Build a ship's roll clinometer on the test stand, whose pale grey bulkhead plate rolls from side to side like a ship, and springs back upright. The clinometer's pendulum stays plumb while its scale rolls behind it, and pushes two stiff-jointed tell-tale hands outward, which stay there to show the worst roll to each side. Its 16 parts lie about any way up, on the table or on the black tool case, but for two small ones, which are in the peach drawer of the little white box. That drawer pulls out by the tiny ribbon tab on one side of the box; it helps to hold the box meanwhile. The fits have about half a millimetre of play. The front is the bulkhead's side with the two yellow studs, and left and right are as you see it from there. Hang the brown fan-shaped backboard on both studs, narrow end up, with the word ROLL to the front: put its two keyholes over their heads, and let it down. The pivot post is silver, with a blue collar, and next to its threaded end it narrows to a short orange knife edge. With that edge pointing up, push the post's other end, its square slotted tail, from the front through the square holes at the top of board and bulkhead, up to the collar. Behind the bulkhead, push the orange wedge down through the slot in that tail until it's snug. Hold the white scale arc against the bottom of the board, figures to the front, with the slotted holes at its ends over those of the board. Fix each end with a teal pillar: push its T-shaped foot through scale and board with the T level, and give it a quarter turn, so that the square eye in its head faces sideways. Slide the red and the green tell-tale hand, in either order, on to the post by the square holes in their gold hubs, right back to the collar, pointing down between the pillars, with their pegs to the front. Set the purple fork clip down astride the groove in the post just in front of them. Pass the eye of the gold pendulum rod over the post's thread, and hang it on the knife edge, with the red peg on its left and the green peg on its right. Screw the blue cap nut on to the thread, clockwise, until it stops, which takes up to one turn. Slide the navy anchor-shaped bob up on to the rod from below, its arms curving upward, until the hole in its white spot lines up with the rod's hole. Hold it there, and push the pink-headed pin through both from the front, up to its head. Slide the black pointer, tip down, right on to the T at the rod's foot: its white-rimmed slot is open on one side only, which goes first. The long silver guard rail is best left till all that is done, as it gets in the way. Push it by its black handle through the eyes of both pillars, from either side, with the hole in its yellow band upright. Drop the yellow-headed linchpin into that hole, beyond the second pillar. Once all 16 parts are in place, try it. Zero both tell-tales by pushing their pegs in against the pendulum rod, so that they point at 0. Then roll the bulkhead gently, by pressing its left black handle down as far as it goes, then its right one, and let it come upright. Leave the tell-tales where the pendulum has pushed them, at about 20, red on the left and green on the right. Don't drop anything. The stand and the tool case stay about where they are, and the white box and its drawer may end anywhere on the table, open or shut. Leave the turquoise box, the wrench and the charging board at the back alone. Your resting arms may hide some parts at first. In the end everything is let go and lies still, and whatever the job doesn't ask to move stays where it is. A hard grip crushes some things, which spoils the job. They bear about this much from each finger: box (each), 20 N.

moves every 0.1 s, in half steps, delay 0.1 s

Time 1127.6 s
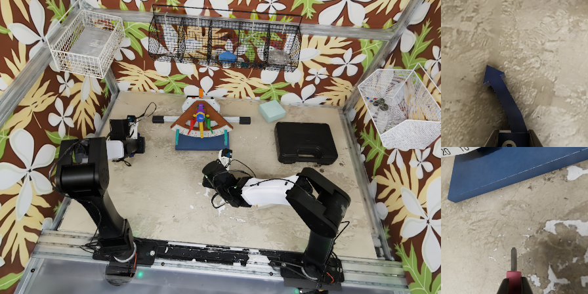C556 R495707365464563569586551498011 L419716400507576565600498492026

R467418539508494574490 L554456470518564501490
R465416539510492573490 L555460465516564501490
R467418539510492573490 L557466457512564499490
R471424536510492571490 L556472451510566499490
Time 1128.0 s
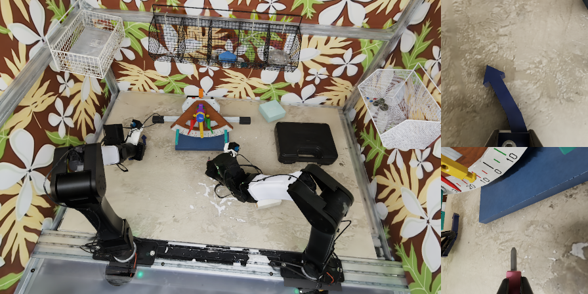C556 R493700373449549571567574497011 L424714394524573563594499465026

R473434534508492570490 L558474447508566497490
R476442530507492566490 L560476443508566497490
R478440528507492564490 L561478439508566495490
R481442518508490552490 L561478437508566495490
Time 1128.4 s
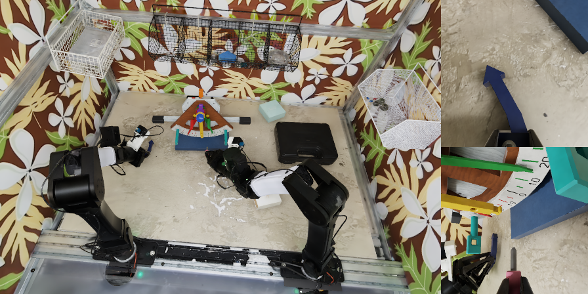C556 R491696380439533572543590495011 L430713387541574554580500440026

R483442511510490543490 L559478435505566494490
R486448501510490529490 L561478435505566494490
R488454497512492521490 L560474443505562492490
R490462495511492515490 L549468462507548491490
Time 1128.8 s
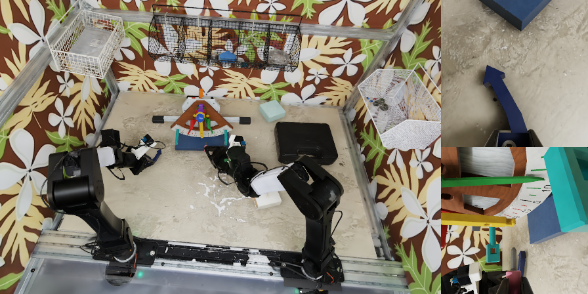C556 R490693382434525571531595495011 L436715377554575539560499420026

R492468495511494511490 L544476476509538489490
R492472495511494509490 L541488483507530489490
R494474495511494507490 L541492485505526490490
R494478495509494507490 L539498489501520488490
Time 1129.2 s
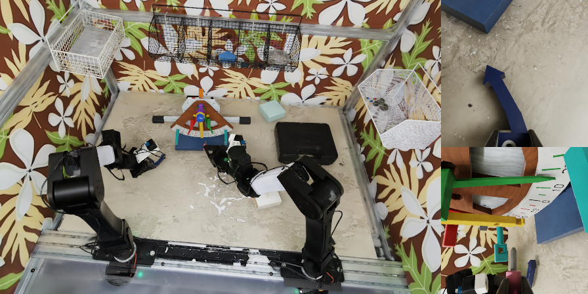C556 R489691382433521571528596498011 L439715374558574534548502412026

R498486496506496504490 L535500491501514488490
R500494496 L532500495501510488490
L530502498501508488490
L528500496501506488490
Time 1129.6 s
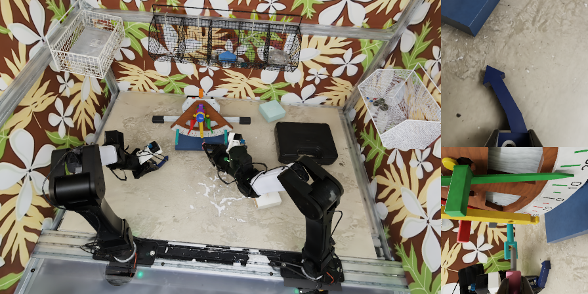C556 R489689381431518570525597500011 L441717375559574532545503411026

L528502494499506488490
L527506490497506488490
L525506488495506488490
L523504486493504491490
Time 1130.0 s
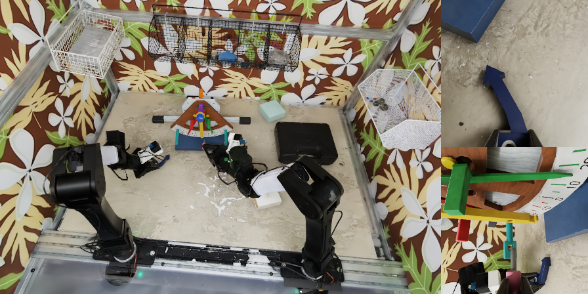C556 R489689381431518570526597501011 L442717376561572534544505410026

L523504484491504491490
L521504482491504491490
L521504482491504491490
L519504482491502491490
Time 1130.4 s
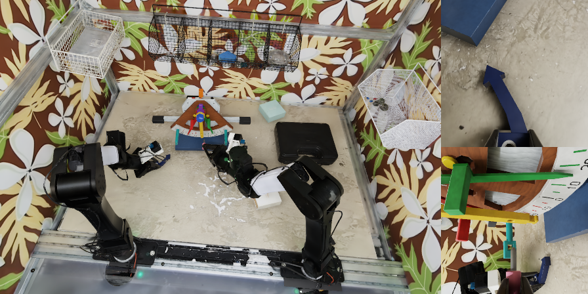C556 R489689381431518570526597501011 L442717376561572534544505410026

L519504482491502493490
L513504485492502495490
L507504487494502496490
L503504490
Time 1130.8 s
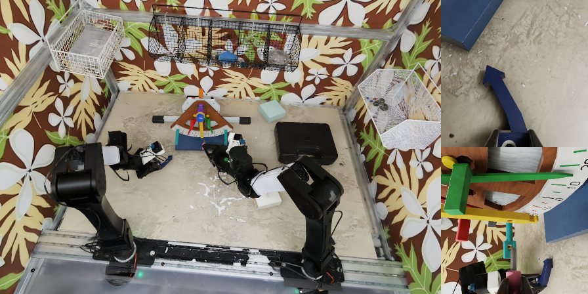C556 R489689381431518570526597501011 L444717375564570532543502410026

L500502494
L500502494
L498502496
hold
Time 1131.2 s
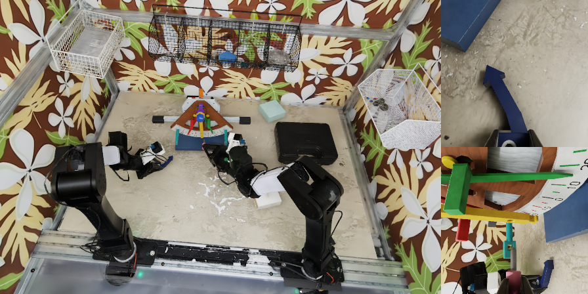C556 R489689381431518570526597501011 L444717374564570531543501409026

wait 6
L498502500500500502514
L498502500500500502512
L498502500500500502510
L498500504
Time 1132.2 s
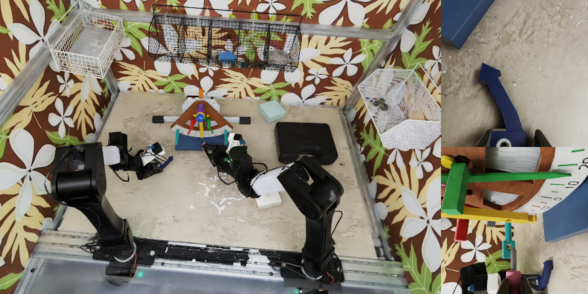C556 R489689381431518570526596500011 L445718373565571529542498409037

L499498508
L499498508
L499496510
L499496508
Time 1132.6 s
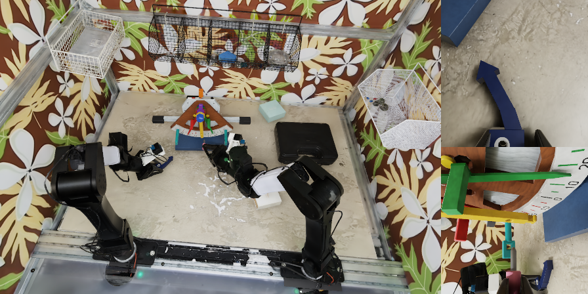C556 R489689381431518570526596500011 L444718373564571529542499409037

L494492504
L488490503502498500500
L478476496
L469464488500496500500
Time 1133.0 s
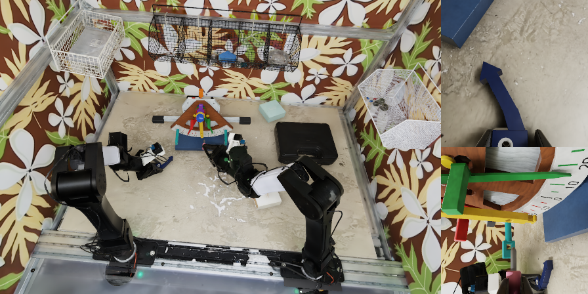C556 R489689381431518570526596500011 L444718373564571530543500409037

L465454489494490498500
L469446494492484497500
L480452502484476497500
L488462503476466496500
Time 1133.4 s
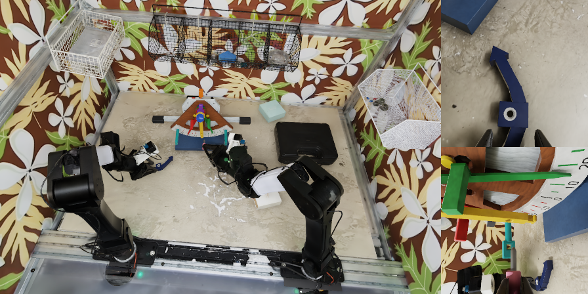C556 R489689381431518570526596500011 L438713372562572531548497413037

L488470503468458497494
L487472507465454495494
L485470511466452497495
L487470511466452497500
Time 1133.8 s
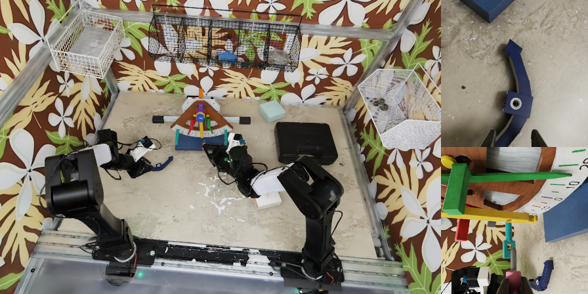C556 R489689381431518570526596501011 L436712371557576531564482426031

L487470511468450497500
L487470509468448497500
L489474507470448496500
L491476509470446496500
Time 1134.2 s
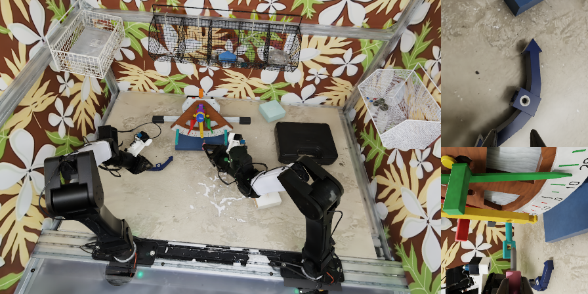C556 R489689381431518570526596501011 L435710372551581530579470446030

L493478509472446496500
L493476511474446496500
L491476511476444498500
L491474511476444498500
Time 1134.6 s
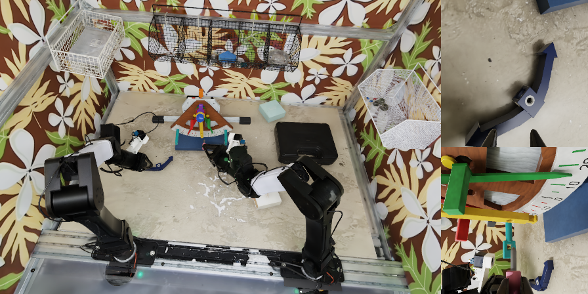C556 R489689381431518570526596501011 L434710371545585528588462472030

L491474511476444498500
L491476511476444498500
L491476511476444498500
L491478509476444498500
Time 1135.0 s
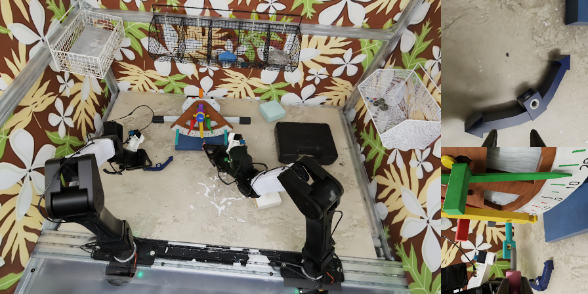C556 R489689381431518570526596501011 L434710371539588527591459500030

L491476509476444498500
L491478509476444498500
L491480507474444498500
L490484505474444498500
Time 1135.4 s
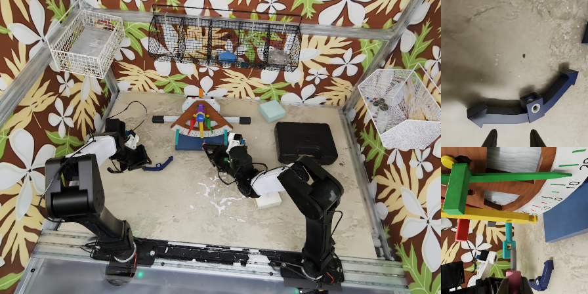C556 R489689381431518570526596501011 L433709372534591525587460527030

L492488503472444498500
L492492501470444498500
L492494501468444499500
L492492499470444498500
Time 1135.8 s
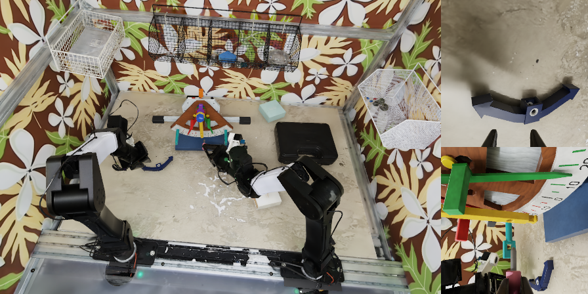C556 R489689381431518570526596501011 L433708372530593521577464553030

L492492499470444498500
L492492497470444498500
L492492497468444499500
L494492495468444501500
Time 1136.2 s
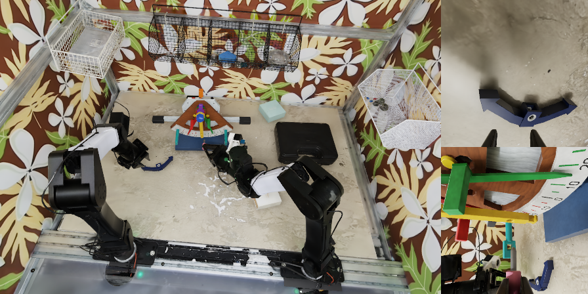C556 R489689381431518570526596501011 L432708373527595515560471574030

L494492495468444501500
L493492493468444501500
L491492493468442499500
L489492491466442499500
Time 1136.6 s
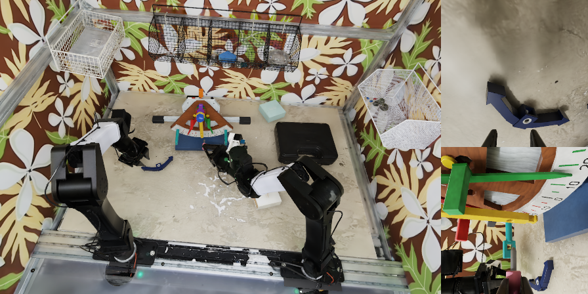C556 R489689381431518570526596501011 L432708373526596509539481590030

L491492489468444499500
L491492489468448499500
L493492487472458500500
L493492489478466502500
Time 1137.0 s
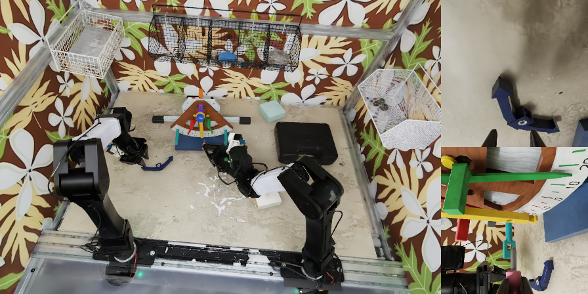C556 R489689381431518570526596501011 L432708373527596503518492598030

L493492489484476501500
L493492489488484503500
L493492493490490503500
L492492495492492503500
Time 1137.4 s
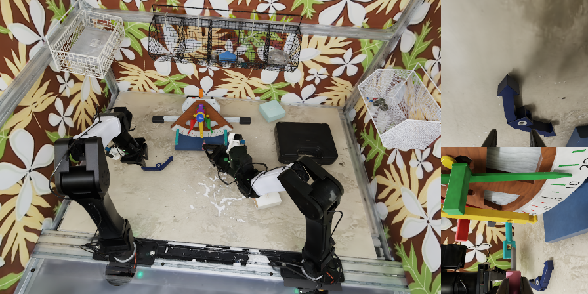C556 R489689381431518570526596501011 L432708372527596501511496599030

L492492495492494503500
L494494495494496502500
L495498492494496502500
L496500494
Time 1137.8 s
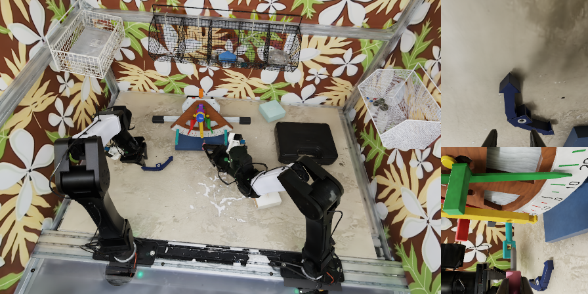C556 R489689381431518570526596501011 L431707372526597499508499600030

hold
hold
hold
hold
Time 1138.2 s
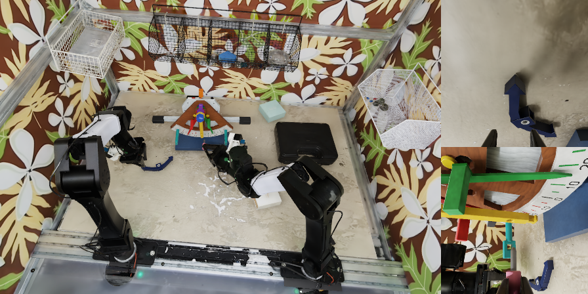C556 R489689381431518570526596501011 L431707371526597499507500600030

hold
L504506502
L506512502502502500500
L510528499
L512542499
L510544495
L510542497
L512536501
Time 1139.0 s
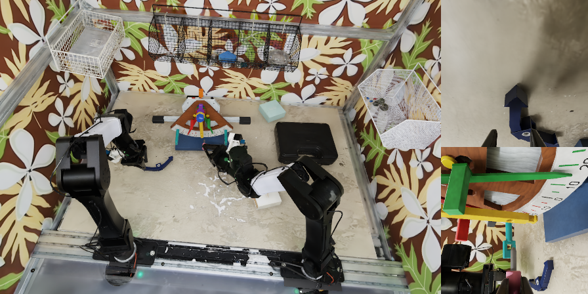C556 R489689381431518570526596501011 L431711371526597498507500600030

L514534501
L512528499
L512526497
L510524497
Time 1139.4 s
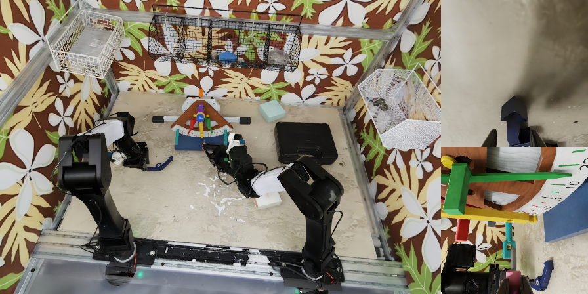C556 R489689381431518570526596501011 L432714371526597499507499600030

L512528495
L512526495
L512524495
L510520495
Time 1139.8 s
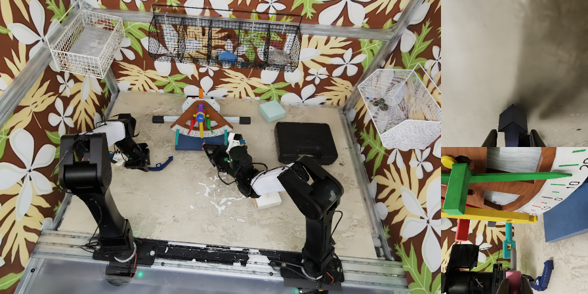C556 R489689381431518570526596501011 L432717372526597499507499600030

L509516493
L507514493
L507512493
L507512491
